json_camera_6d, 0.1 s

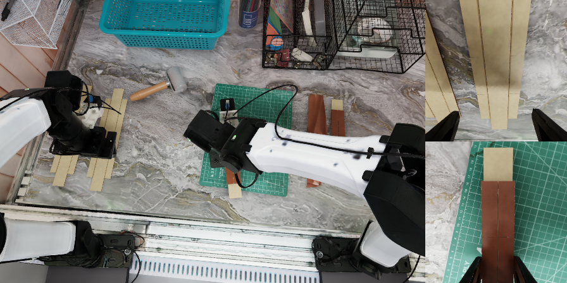R 44 20 714, 1 -1 100, 99 -10 -1, 33. L -294 26 726, 2 37 93, 100 8 -5, 85. Camera 721, -4 -36 -93
{"right": {"position": [0.044, 0.020, 0.714], "rotation": [-0.100, -0.995, -0.008, 0.995, -0.100, -0.011], "gripper": 0.033}, "left": {"position": [-0.294, 0.026, 0.726], "rotation": [0.098, -0.924, 0.369, 0.995, 0.084, -0.053], "gripper": 0.085}}

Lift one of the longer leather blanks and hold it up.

{"right": {"position": [0.043, 0.022, 0.715], "rotation": [-0.101, -0.995, -0.002, 0.995, -0.101, -0.011], "gripper": 0.000}, "left": {"position": [-0.292, 0.023, 0.727], "rotation": [0.098, -0.929, 0.357, 0.994, 0.078, -0.071], "gripper": 0.087}}
